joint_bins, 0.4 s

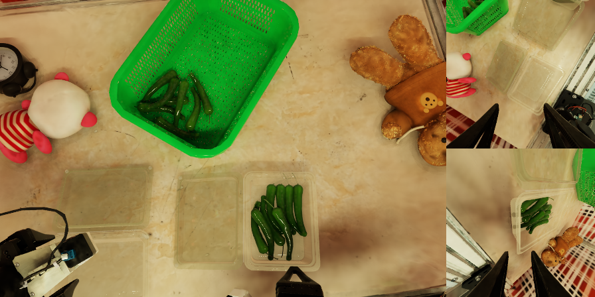R joints 90 86 54 -71 35 12, 92 -108 90, 55 -18 -82, 82 -9 57, 39. L joints -8 52 58 -77 12 58, 168 248 185, 29 -25 -92, -90 -40 -18, 72. Camera 152 4 749, 27 -3 -96, -12 -99 0

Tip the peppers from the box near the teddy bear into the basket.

125 128 124 134 128 125 102 128 128 128 128 128 128 193
